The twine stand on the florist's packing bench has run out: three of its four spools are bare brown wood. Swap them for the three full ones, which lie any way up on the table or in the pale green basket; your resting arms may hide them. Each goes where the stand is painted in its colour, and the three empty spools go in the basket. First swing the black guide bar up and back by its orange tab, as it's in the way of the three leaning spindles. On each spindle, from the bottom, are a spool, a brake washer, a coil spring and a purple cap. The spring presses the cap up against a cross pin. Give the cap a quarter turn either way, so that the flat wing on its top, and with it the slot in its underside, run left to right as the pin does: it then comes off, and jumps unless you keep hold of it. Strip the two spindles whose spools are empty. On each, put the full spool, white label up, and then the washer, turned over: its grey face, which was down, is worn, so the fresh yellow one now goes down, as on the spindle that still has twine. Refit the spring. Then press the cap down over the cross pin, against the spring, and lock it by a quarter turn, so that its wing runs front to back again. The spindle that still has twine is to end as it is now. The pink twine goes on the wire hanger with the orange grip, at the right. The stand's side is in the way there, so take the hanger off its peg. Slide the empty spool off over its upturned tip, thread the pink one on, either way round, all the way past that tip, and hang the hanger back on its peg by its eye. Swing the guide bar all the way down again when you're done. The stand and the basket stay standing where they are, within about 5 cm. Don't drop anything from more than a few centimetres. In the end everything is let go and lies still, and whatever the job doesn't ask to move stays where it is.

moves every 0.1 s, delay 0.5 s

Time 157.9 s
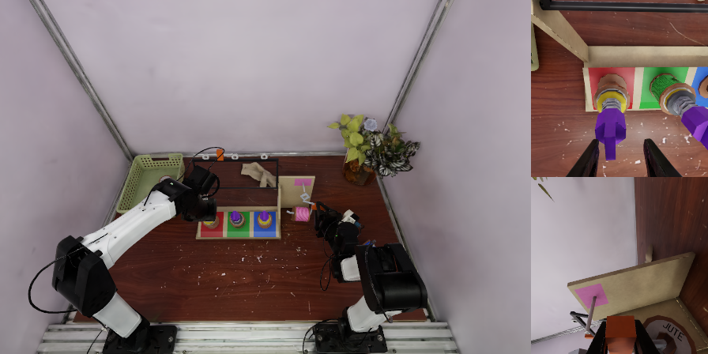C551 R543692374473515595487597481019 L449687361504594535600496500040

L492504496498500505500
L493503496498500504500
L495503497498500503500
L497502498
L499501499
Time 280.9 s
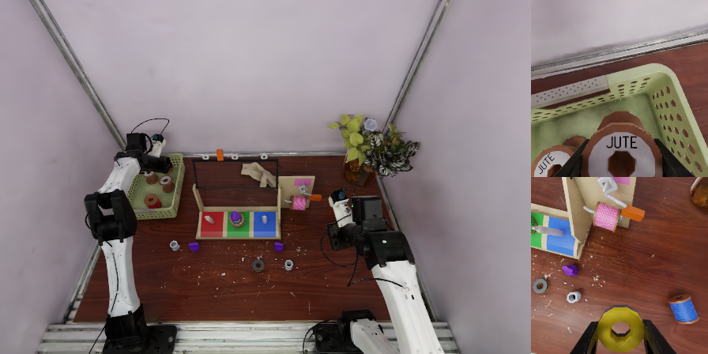C551 R547672337485581557596500526039 L390705433510578562598503481053

L503515505503504496490
L503514506503504496490
L503512505503504496490
L503511504502504496490
L503509504502504496490
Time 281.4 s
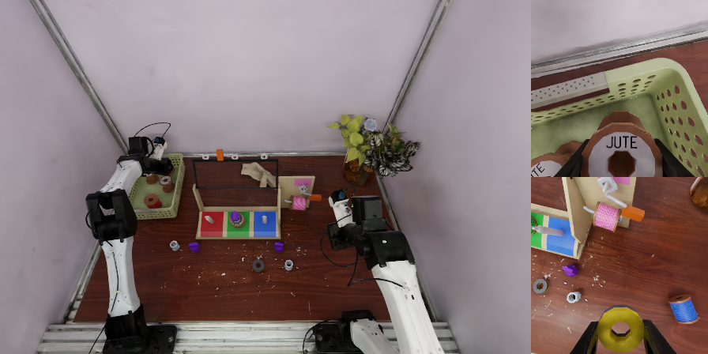C551 R547672337485581557596500526039 L390709434510577562598503481053

L503507504502504496490
L503507504502504496490
L503506504503504496490
L503504503502503497490
L503502502502503498490
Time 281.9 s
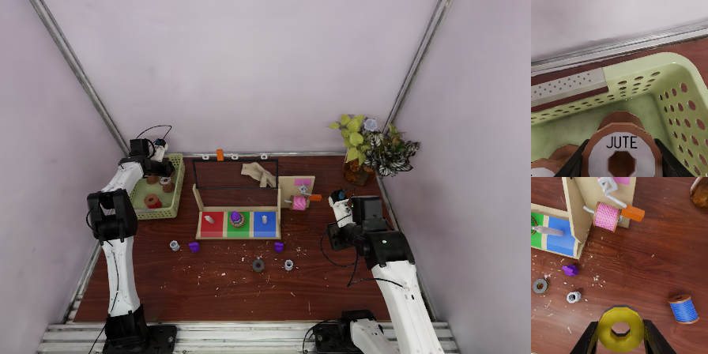C551 R547672337485581557596500526039 L390711434510577563598503481053

L503501502
L503501501
L501502499
hold
hold
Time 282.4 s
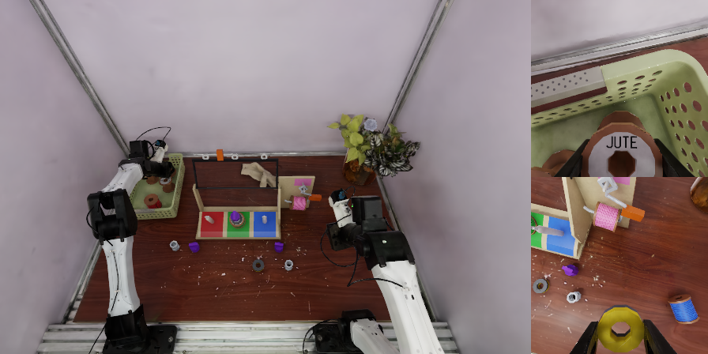C551 R547672337485581557596500526039 L390713435513576564598501479053

hold
hold
hold
R492499501498500504490 L499501500
R485498502496499507490 L500504500
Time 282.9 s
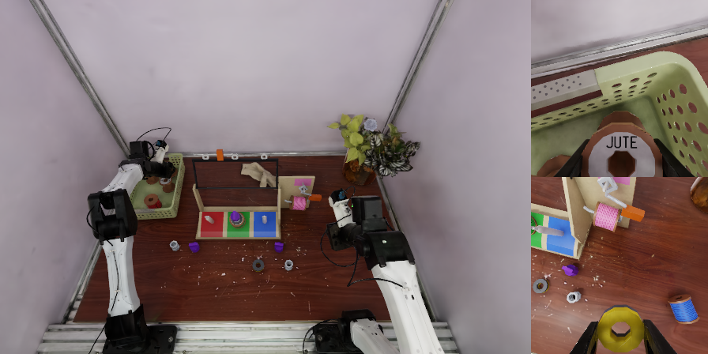C551 R547672337485581557596500526039 L391713435515575564597500477053

R474496505494498514490 L499504500
R464494506492497519490 L499503500
R457495506490497523490 L499501501500499500521
R454493506489497526490 L499501501500499500521
R453491506489497527490 L499501501500499500519
R452487507491497528490
R450486507491497528490 L498490496
R450486507490497529490 L497479491
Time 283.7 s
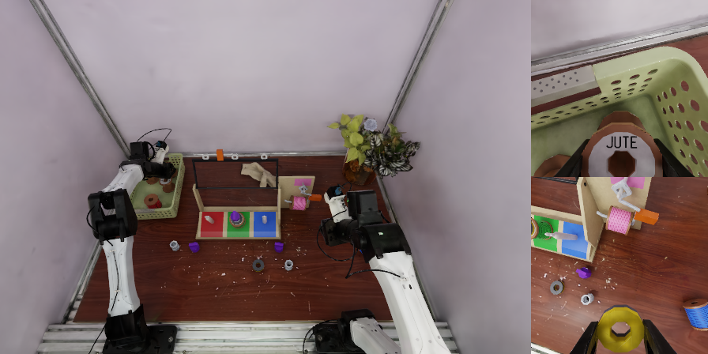C551 R541672340476582552595511528039 L391714435515575564597500477053

R451485508490497528490 L498466484500500499500
R452484508491497528490 L499454477500501498500
R464485506494497522490 L500453481
R467485505494497520490 L508450478505503495500
R469488504494497519490 L518456471506506491500
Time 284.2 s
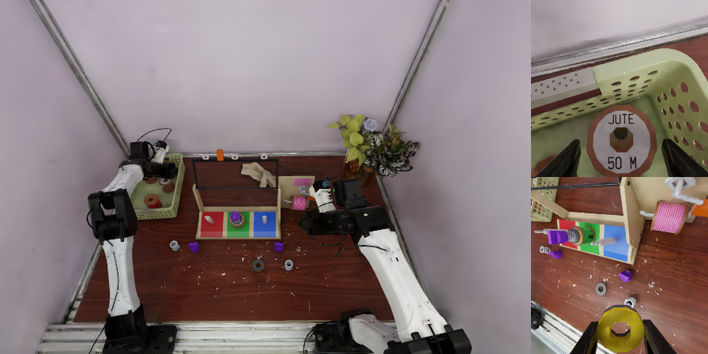C551 R525671342451578538587541526039 L391714435515575564597500477073

R467490504493497519490 L524462465505508489500
R467491504493497520490 L525458469509508487500
R468493503492496519490 L526455472511508486500
R468495503491496519490 L528455470512509484500
R476495502493496515490 L521459482511507488500
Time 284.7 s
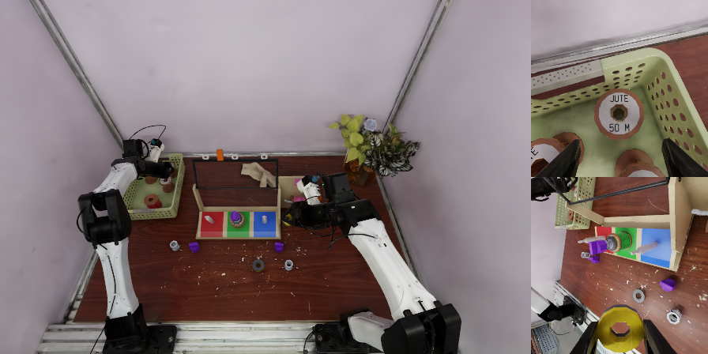C551 R512668345432567530573565522039 L391707428517576563597497477073

R476495501494497515490 L522460481510507488500
R474494501494497516490 L523461477510507487500
R470495501492496517490 L527462467509508485500
R477496501494496514490 L521464477509507488500
R478495503494496514490 L521461479510507488500
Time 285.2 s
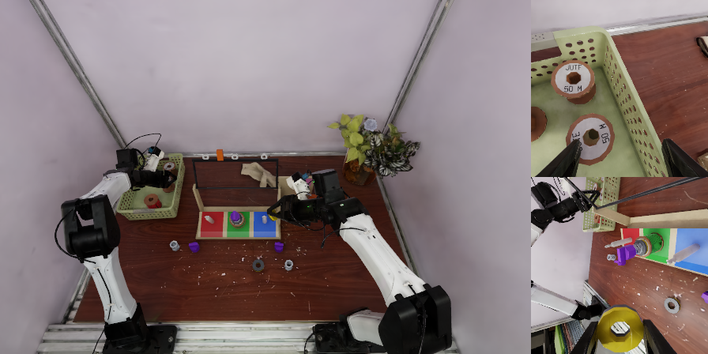C551 R501666348419554524558579517039 L399701413534570562593483468073

R476493502494496515490 L523462476510508487500
R471494502493495517490 L527464465509509485500
R478496500495496513490 L521466475508507488500
R479494501495497514490 L522464476509507488500
R478491502496497515490 L524465474510508487500
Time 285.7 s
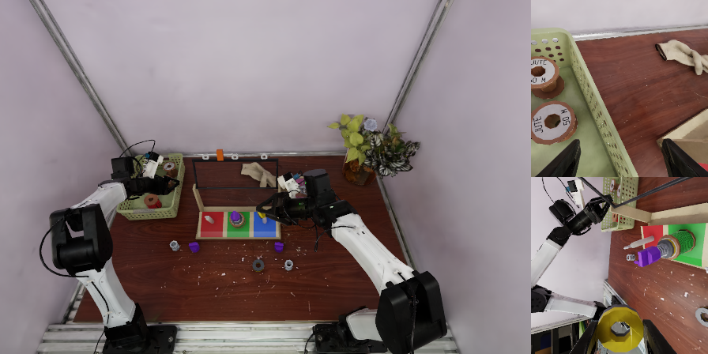C551 R493664349412542520545588512039 L407695403548561563588472461073

R474492502495496516490 L529466465509509485500
R479494501495496513490 L524467473508508488500
R479492501496496514490 L524464474509509487500
R478490501496496515490 L525465471509509486500
R474491501495496517490 L529467463508510484500
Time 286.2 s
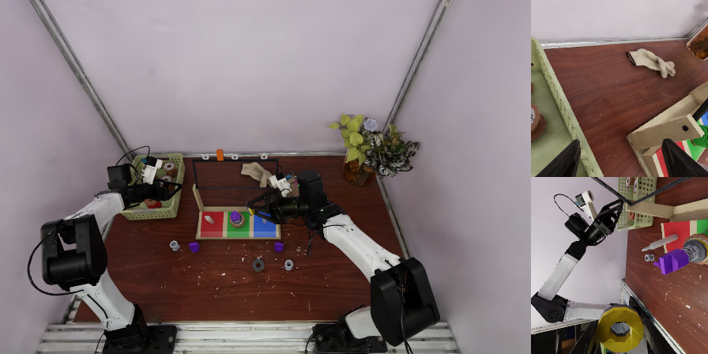C551 R485663351406530516531595506039 L414689393560550563580463453073

R481494500496497513490 L523470472508508488500
R482491500497497513490 L524467473509509488500
R482489501497498514490 L525466470509509487500
R478490502496497515490 L529467462509511486500
R484493501497498512490 L523469471508509489500
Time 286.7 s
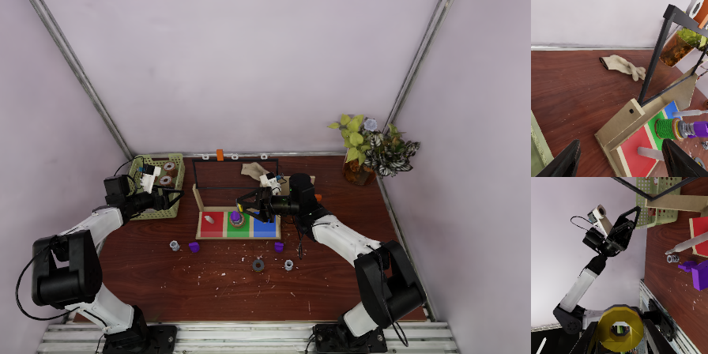C551 R477662353402515512515599499039 L421684381570537561571454446073

R489489501499499510490 L522468472509509489500
R491485502501500510490 L523468470509509488500
R489487502500500510490 L528469461508510486500
R491492503500500507490 L521470471508508489500
R495493502501501505490 L521467472509508489500
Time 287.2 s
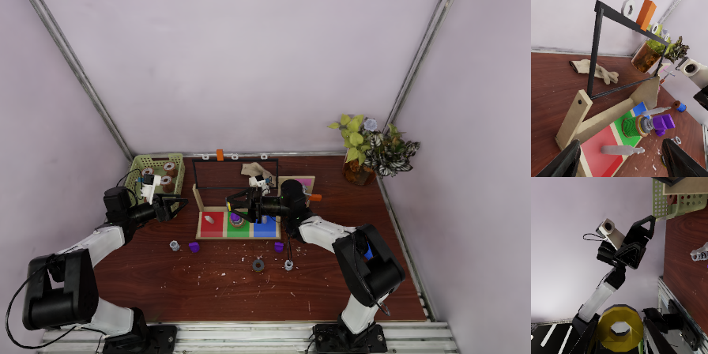C551 R469662354400502507501600491039 L429678370579522557558447439073

R498491502502501504490 L522466470510508488500
R498492502502501503490 L526468463509509487500
R498494502502501503490 L519471471509507490500
R498495502502501502490 L519470483509504492500
R498497502 L521473492508502494500
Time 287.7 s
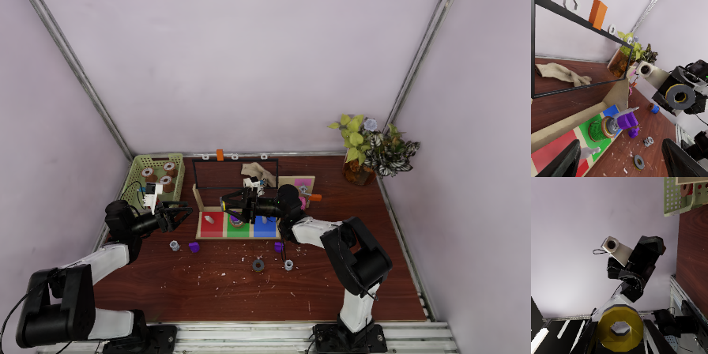C551 R465661354400494506493599488039 L437672359586507551545442432073

R498499501 L523478495506501495500
L518483499504499495500
L510486502504497496500
L507487505503497497500
L507489506502497498500
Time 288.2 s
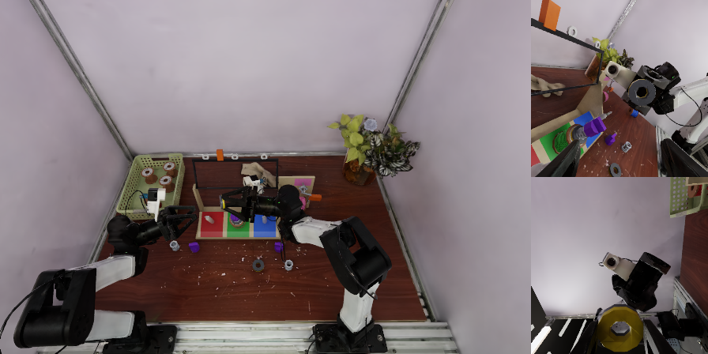C551 R465659355401491506491599489039 L446666350591494542531441425073

L508489507502497498500
L508489508502497499500
L508491509502497499500
L508491509502497499500
L506492508502497499500
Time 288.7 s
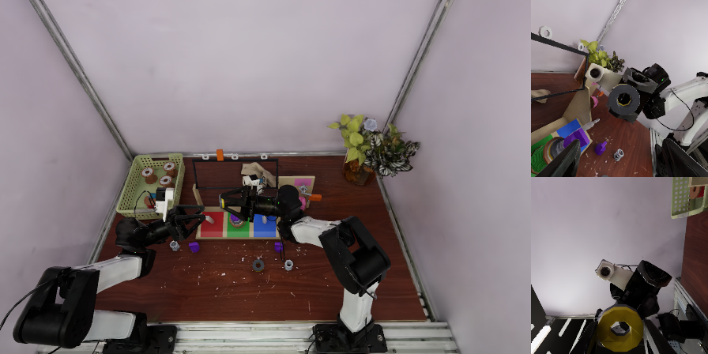C551 R465659355401491507490599490039 L452664348591490539527442423073

L503492506502497500500
L501492505502497500500
L500492504503498500500
L501491503503498500500
L501490503503498499500
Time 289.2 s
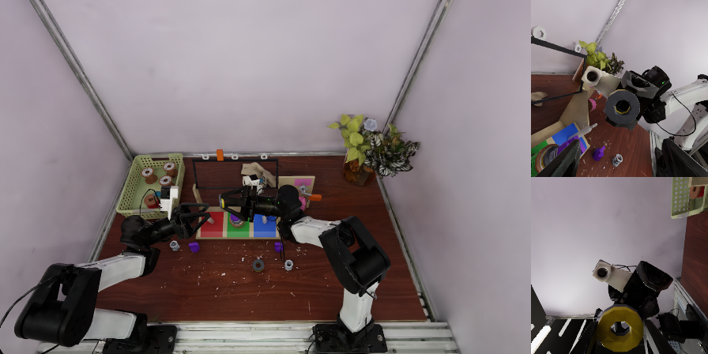C551 R465659355401491507490599490039 L456663350591489539526442423073

L501491502503499499500
L500493501
L499495500
L499496499
L500497499
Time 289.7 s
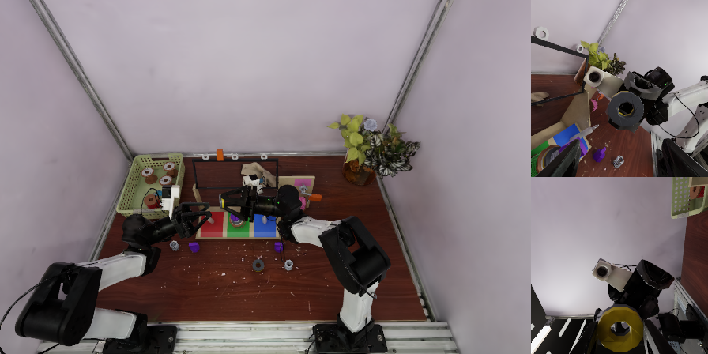C551 R465659355401491507490599490039 L456663351591489541527442423073

L499497499
hold
hold
hold
hold
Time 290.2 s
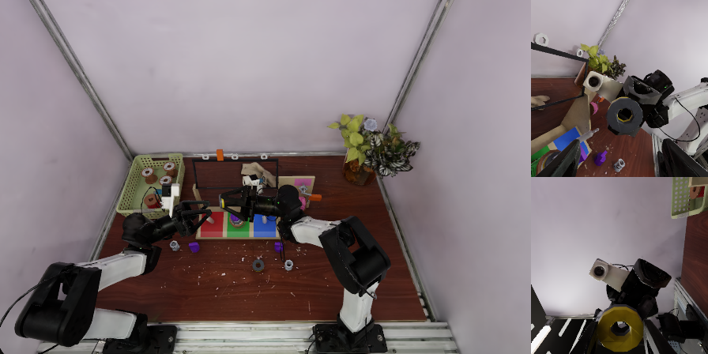C551 R465659355401491507490599490039 L456661351590488541528443423073

hold
hold
L506499502
L512498504498501501500
L516497507
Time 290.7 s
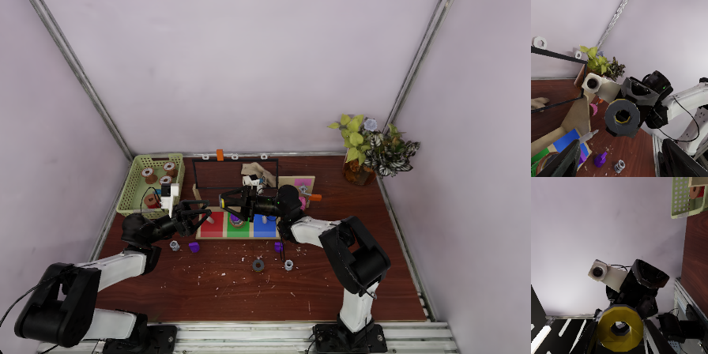C551 R465659355401491507490599490039 L456661351590487541528444422073

L516500508497499501500
L510505508497498501500
L508508509496498501500
L507508510497498501500
L509508510497498502500
L507508508497498502500
L507508508497498502500
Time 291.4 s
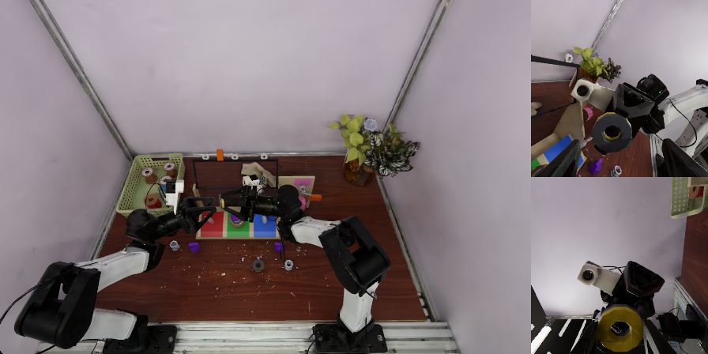C551 R465659355401491507490599490039 L461658352591486539525445421073

L507509508497498502500
L507509508497499502500
L505510507497499502500
L503510506497499502500
L502510505497499502500
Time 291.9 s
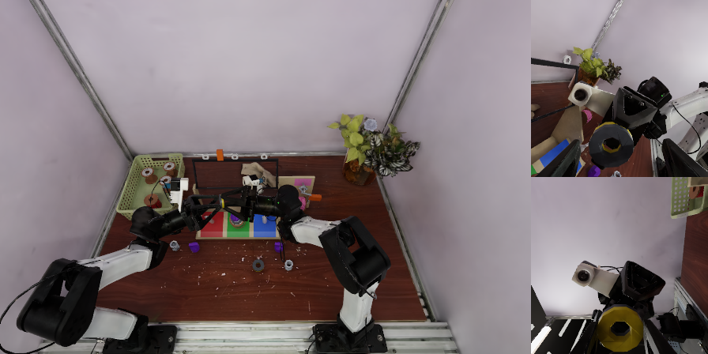C551 R465659355401491507490599490039 L464657353591486539526444421073

L502510504498499502500
L502509504
L502509504
L502508504498499501460
L501505503498499501460
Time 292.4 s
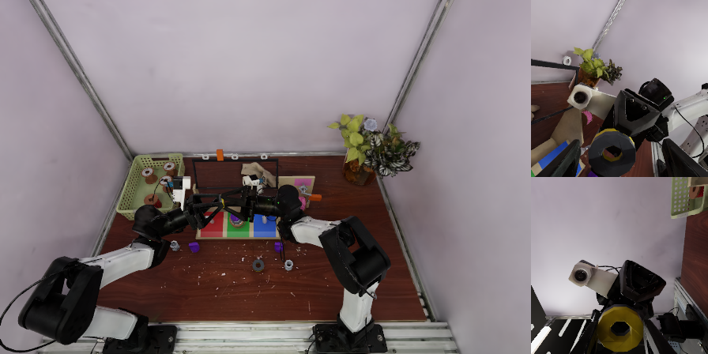C551 R465659355401491507490599490039 L465657354591487540526444421073

L500502501499500500460
L500501500500500500460
L500501500500500500461
L500501500500500500461
hold
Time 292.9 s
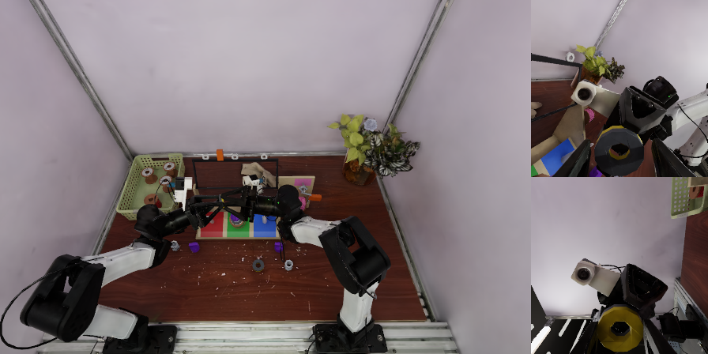C551 R465659355401491507490599490039 L465659355591488541527443423047

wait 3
R500500500500500500522
R500500500500500500522
R500500500500500500520
L500498499
L500498498
L500498499
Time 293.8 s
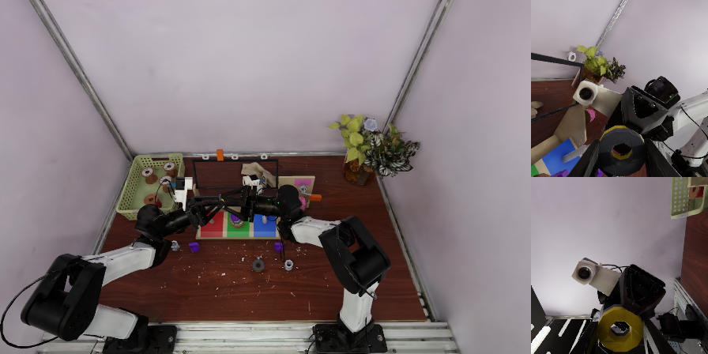C551 R465659355401491507490599490039 L465659355590488541528443423039

L500498499
L500498499
R513501500 L490502495500500502490
R526502500500501500500 L480506491499499504490
R538498496501503499527 L479516487497500511490
R547490494502506498527 L482527485495501517490
R536481490504504499514 L492528487494503516490
R532473489506506496500 L495535488492503518490
R531476490505509492500 L495538489491502519490
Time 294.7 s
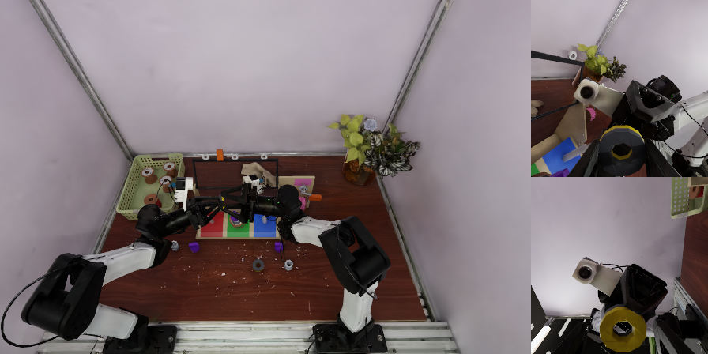C551 R466659355401491507490599490059 L465660355590489541528443423039

R530483492503511490500 L494532491493502518490
R535494499503513486500 L493531489494502520490
R538510508502514481500 L492535488493501523490
R542523517500515477500 L490540486492500526490
R544524519502514475500 L488542485491500528490
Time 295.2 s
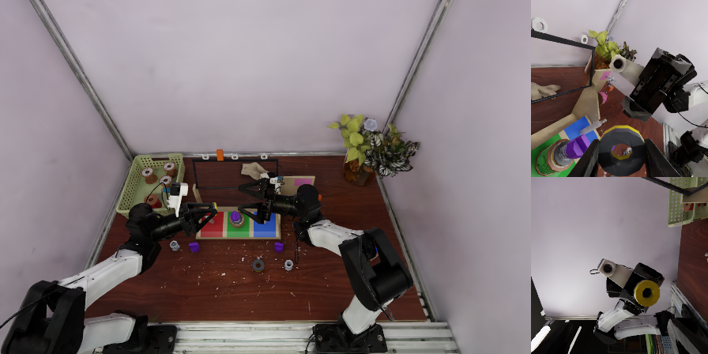C551 R479654354401493514492600494086 L460666351590506543539446425039

R530520511502510481500 L491533487493500521490
R530524509502508481500 L490533487493500521490
R532526509502508479500 L490533486493500522490
R528518508503506483500 L491524490495500518490
R531518511504507482500 L491524490495500519490
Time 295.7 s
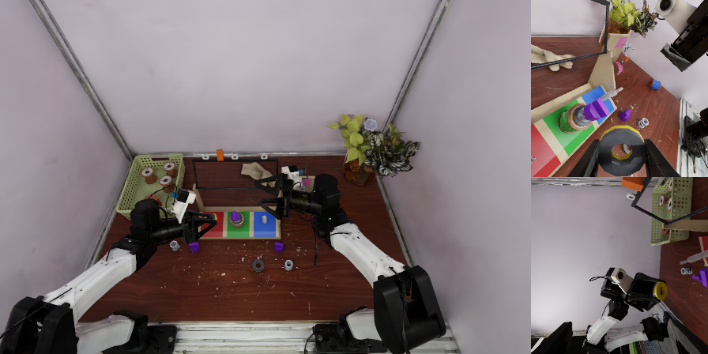C551 R492650356405509529510600502086 L457676348585532541552453428039

R532524512504507480500 L489528490494500521490
R529521511503506483500 L491524491494500518490
R532523513503507481500 L489527490494499519490
R534525514503507480500 L488530489493499521490
R530521512502506482500 L490525491494499518490
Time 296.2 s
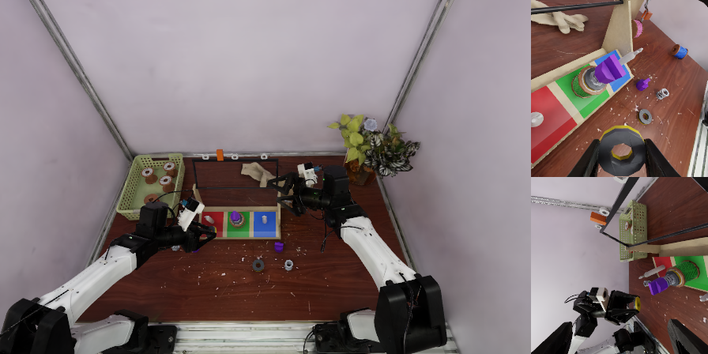C551 R503657362413529540532595502086 L455688344574555538562463431039

R533522511502506481500 L489527491494499519490
R537523510502505479500 L487528491494498521490
R533519508502504482500 L489523492495499517490
R536520505500502480500 L488525492494498519490
R539521501499501478500 L487526491494498521490
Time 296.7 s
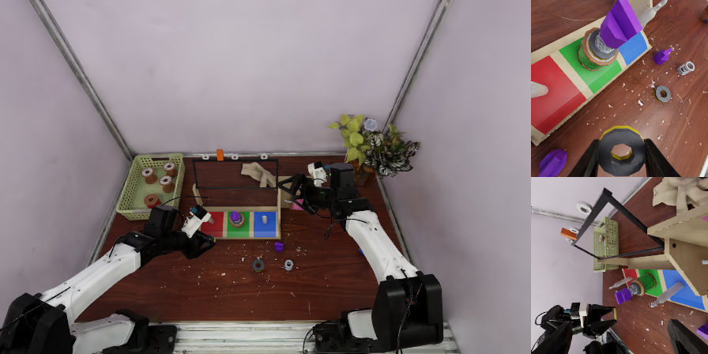C551 R514665367424545548552585503086 L453697340559573534569475432039

R534517500499500482500 L490522492494498518490
R537518494497498480500 L488527492494497517490
R539520489495496479500 L486531493495496517490
R533515490495497482500 L489527493495496514490
R535516484493494482500 L491527494496497509490
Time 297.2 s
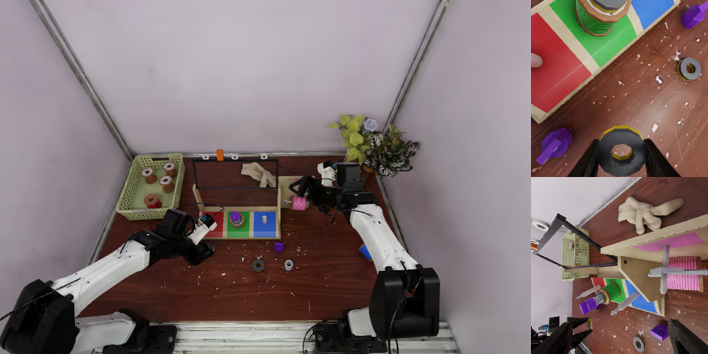C551 R525673372439559552570571502086 L450706337541586529573488433039

R536516479491492481500 L492528497498496505490
R531513482492494485500 L493524497498496503490
R532514476490492484500 L495517497498497502490
R533514471487490483500 L498507498
R527511476489492486500 L498504498
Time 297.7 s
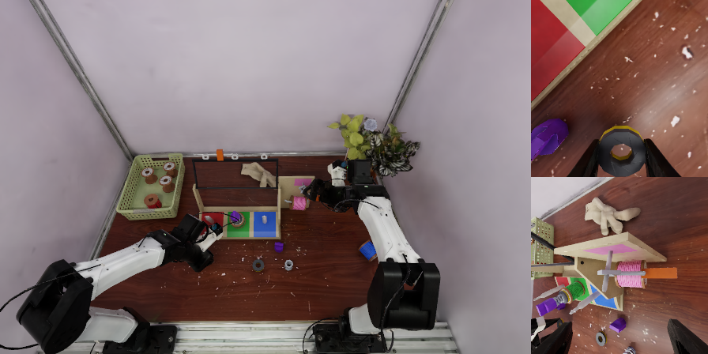C551 R539678371453573550585553503086 L448716334523594524573500432039

R529511472488491485500 L497505496498498500490
R532512467486489484500 L497505495497498501490
R527509472488492488500 L497505494497498501490
R530510471487491487500 L497504495497498501490
R531511467486489485500 L498504496
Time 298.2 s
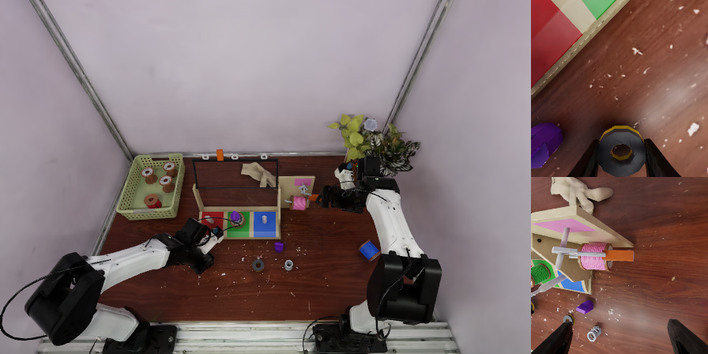C551 R551682366466585540594534507086 L447721335520595525574502433039

R526509473488492488500 L498503496
R528510471487491487500 L498502497
R531511470485489485500 L499500498
R536514468483487483500
R538516467481486482500
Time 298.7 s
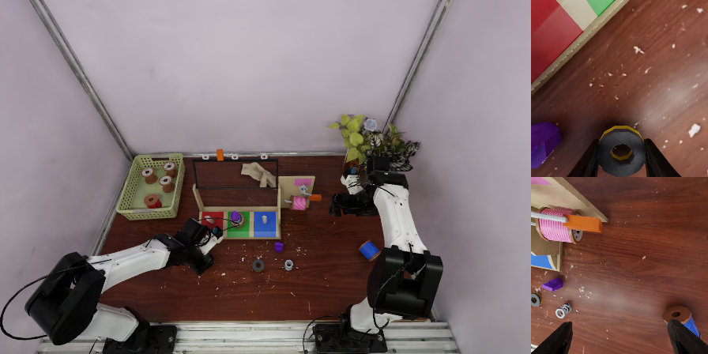C551 R561685359478594527597518515086 L447722334520595524575501434039

R535520470480485484500
R533523473479484485500
R525531480478483488500
R518536486477483491500
R510528488482488494500
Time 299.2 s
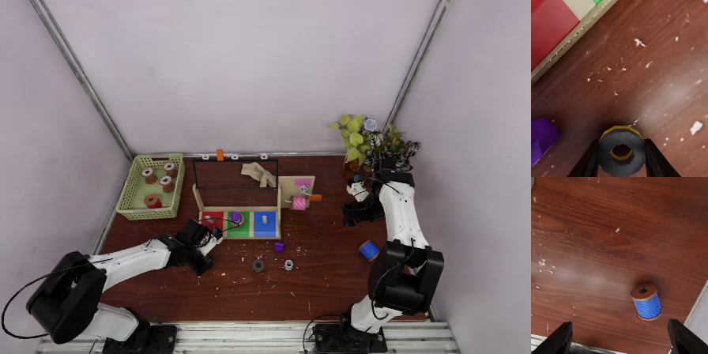C551 R573689352494599512596502527086 L446723333519596523576501435039

R507525489486491496500
R505520490491494497500
R505522488491495498500
R503525486490496499500
R501519486491497500500
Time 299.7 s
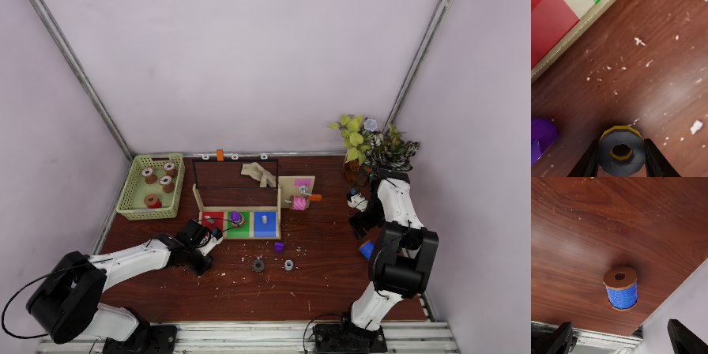C551 R584700348510599491589496546086 L446723333518596522576501435039

R501515486493499500500
R500512485494500500500
R500513483494501501500
R500514483494501501500
R501514483494501501500
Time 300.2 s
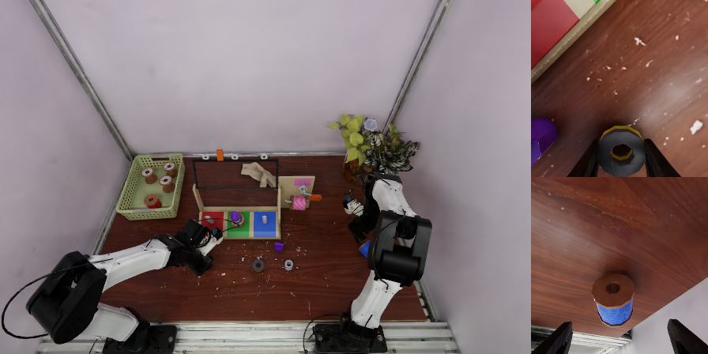C551 R586707349515598484584496554086 L446723333518596522576501435039

R501514483494501501500
R500512483494501501500
R500509483494502501500
R501506484494502501500
R500505484494502501500
